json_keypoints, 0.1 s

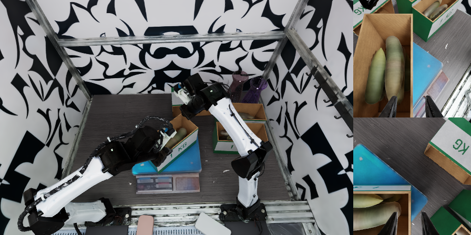R 377 -59 289, 36 29 -89, 64 -77 1, 29. L 202 30 288, 45 -53 -72, -77 -64 -1, 35. Camera -117 -9 959, 57 -1 -82, -3 -100 -1
{"right": {"points": [334.2, -94.0, 395.4, 361.3, -40.1, 288.7, 393.0, -77.9, 289.1]}, "left": {"points": [147.9, 93.0, 374.2, 181.0, 11.9, 287.7, 222.9, 47.1, 288.1]}}

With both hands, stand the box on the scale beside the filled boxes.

{"right": {"points": [334.9, -93.0, 393.8, 362.4, -39.0, 287.4, 393.9, -76.3, 287.8]}, "left": {"points": [147.9, 93.0, 374.3, 181.3, 12.2, 287.9, 222.6, 46.8, 288.2]}}
